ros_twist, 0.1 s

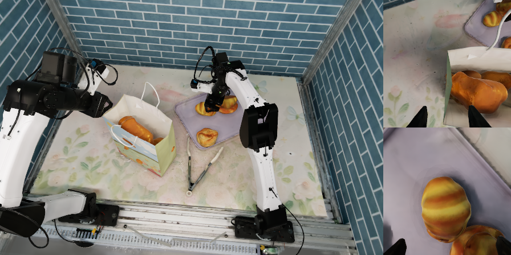R 493 -97 78, 15 25 -96, 97 -22 9, 90. L 269 243 315, 57 -23 -79, -37 -93 0, 44. Camera -154 -47 884, 53 2 -85, 8 -100 2

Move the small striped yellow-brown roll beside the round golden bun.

right_twist: {linear: {x: 0.008, y: 0.016, z: -0.058}, angular: {x: -0.01, y: 0.02, z: 0.00}}
right_gripper: {position: 0.089}
left_twist: {linear: {x: 0.000, y: 0.000, z: 0.000}, angular: {x: 0.00, y: 0.00, z: 0.00}}
left_gripper: {position: 0.045}
